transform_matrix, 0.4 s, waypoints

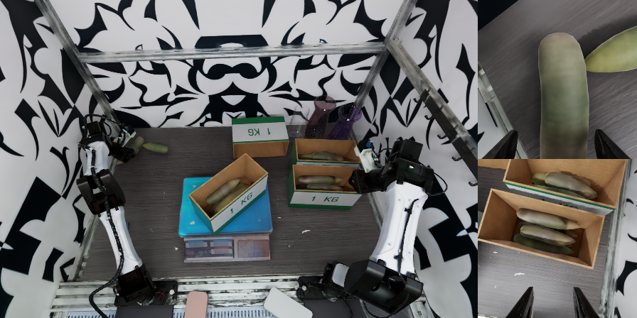R 267 -385 271, 48 8 -87, 17 -99 0, 36. L 585 497 38, 51 -12 -85, -52 -83 -19, 71. Camera -117 -9 959, 57 -1 -82, -3 -100 -1
right matrix: 0.860 0.166 0.483 0.267 0.145 -0.986 0.082 -0.385 0.490 -0.001 -0.872 0.271; gripper: 0.036
left matrix: 0.687 -0.518 0.509 0.585 -0.540 -0.833 -0.119 0.497 0.486 -0.193 -0.852 0.038; gripper: 0.071

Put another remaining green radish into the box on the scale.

right matrix: 0.860 0.166 0.483 0.267 0.144 -0.986 0.082 -0.385 0.490 -0.001 -0.872 0.271
left matrix: 0.705 -0.515 0.488 0.585 -0.534 -0.838 -0.114 0.495 0.468 -0.180 -0.865 0.025; gripper: 0.072
